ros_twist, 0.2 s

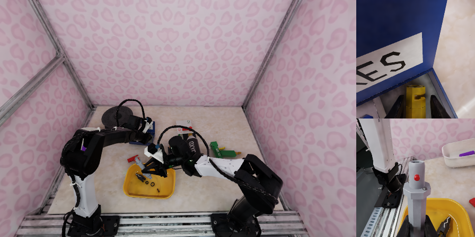R 179 89 179, -18 95 -27, 96 10 -28, 17. L 451 121 29, 47 -38 -80, -54 -84 8, 34. Camera -105 -28 828, 66 -4 -75, -2 -100 3

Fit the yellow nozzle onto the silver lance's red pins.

right_twist: {linear: {x: 0.000, y: 0.000, z: 0.000}, angular: {x: 0.00, y: 0.00, z: 0.00}}
right_gripper: {position: 0.000}
left_twist: {linear: {x: 0.002, y: 0.000, z: 0.000}, angular: {x: 0.00, y: 0.00, z: 0.00}}
left_gripper: {position: 0.034}
